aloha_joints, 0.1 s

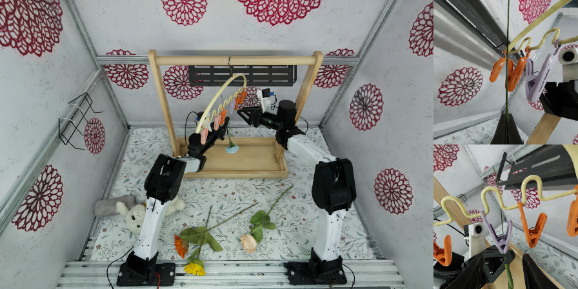R joints 12 119 96 18 -47 24, 543 -59 310, 51 86 -5, 76 -47 -44, 47. L joints -22 138 88 72 22 -41, 559 6 247, 65 -67 36, -74 -45 50, 1. Camera -122 59 891, 64 -1 -77, -1 -100 0
[-0.385, 2.413, 1.535, 1.261, 0.382, -0.720, 0.01, 0.214, 2.084, 1.684, 0.307, -0.820, 0.418, 0.50]

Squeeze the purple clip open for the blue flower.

[-0.401, 2.471, 1.597, 1.302, 0.326, -0.742, 0.00, 0.220, 2.097, 1.717, 0.327, -0.769, 0.424, 0.50]
